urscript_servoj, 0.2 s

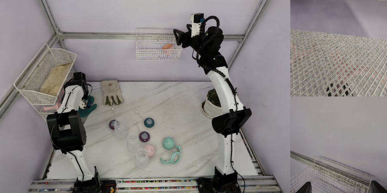R joints 12 124 146 -13 -16 -2, 583 -121 519, 86 48 14, 48 -88 8, 77. L joints 11 106 92 -52 -48 111, 391 506 196, 12 78 -61, -99 6 -12, 11. Camera -143 82 870, 65 -3 -76, -2 -100 2
servoj([0.2144, 2.1678, 2.5553, -0.2321, -0.2856, -0.0329]) # right
rq_move(45) # right
servoj([0.1849, 1.8570, 1.5996, -0.9068, -0.8401, 1.9423]) # left
rq_move(225) # left

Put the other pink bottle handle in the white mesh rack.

rq_move(47) # right
servoj([0.1960, 1.8524, 1.5961, -0.8975, -0.8589, 1.9622]) # left
rq_move(255) # left
